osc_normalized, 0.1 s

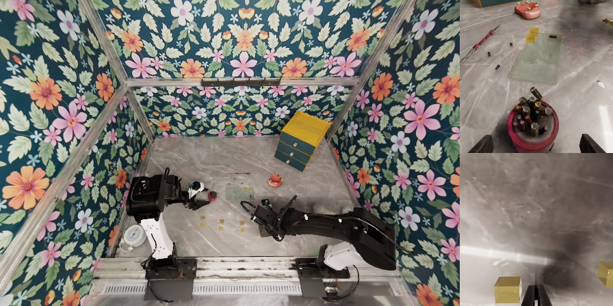R 155 -101 27, 26 4 -97, 15 -99 0, 3. L 309 184 35, 18 -92 -34, -98 -20 1, 69. Camera -113 62 906, 63 0 -78, 0 -100 -1

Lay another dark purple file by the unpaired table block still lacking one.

[-0.003, 0.001, -0.006, 0.000, 0.000, 0.000, 1.00, 0.004, -0.018, -0.004, 0.000, 0.000, 0.000, -0.51]
